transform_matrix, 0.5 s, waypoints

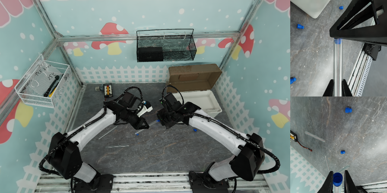R 275 -53 191, 32 36 -87, -76 -44 -47, 14. L 236 22 192, -8 -69 -72, -73 -46 51, 13. Camera -108 29 884, 62 0 -78, -1 -100 -1
right matrix: 0.558 -0.764 0.323 0.275 -0.819 -0.444 0.363 -0.053 -0.134 -0.468 -0.874 0.191; gripper: 0.014
left matrix: 0.683 -0.726 -0.077 0.236 -0.563 -0.457 -0.689 0.022 0.465 0.514 -0.721 0.192; gripper: 0.013

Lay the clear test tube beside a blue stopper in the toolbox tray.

right matrix: 0.594 -0.746 0.301 0.267 -0.784 -0.453 0.423 -0.038 -0.179 -0.488 -0.854 0.198; gripper: 0.000
left matrix: 0.651 -0.759 -0.037 0.247 -0.545 -0.432 -0.719 0.012 0.529 0.488 -0.694 0.201; gripper: 0.000
